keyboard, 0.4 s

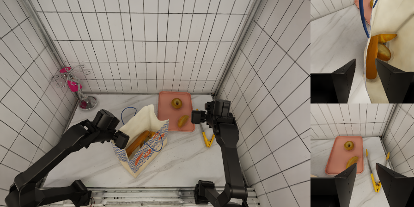R 275 621 453, 7 63 78, 100 -1 -8, 38. L -179 657 363, 31 80 51, 87 -2 -50, 38. Camera 915, 1 76 65, 100 -1 0

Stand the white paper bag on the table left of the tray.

L> q1 x38
